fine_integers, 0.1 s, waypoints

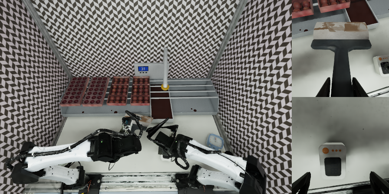R 140 -183 100, 30 -5 -95, -15 -99 0, 92. L 163 40 230, 66 -17 -73, -26 -97 -1, 34. Camera -112 -53 879, 64 1 -77, -1 -100 -1
13960,-18293,10013,30661,-2353,4846,9165,16270,3967,22964,28202,-3764,11067,3375

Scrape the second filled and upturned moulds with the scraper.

14021,-18372,9974,30652,-2360,4788,9276,15859,3601,19909,27246,-3626,12671,0
